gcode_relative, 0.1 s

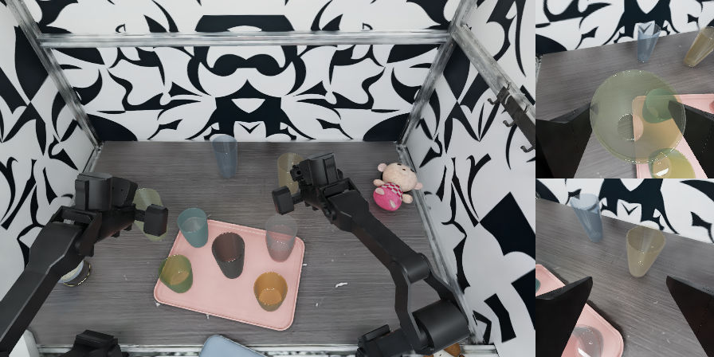R 401 -145 188, 70 30 -65, 40 -92 0, 86. L 308 235 234, 73 -19 -66, -25 -97 0, 77. Camera -123 -60 888, 62 0 -79, 0 -100 0

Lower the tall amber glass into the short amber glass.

T1 G91 G1 X21.3 Y-2.3 Z-2.9 A-0.1 B0.1 C-1.4 S85.6
T2 G91 G1 X-20.7 Y-13.3 Z7.5 A0.1 B0.2 C-3.7 S56.5
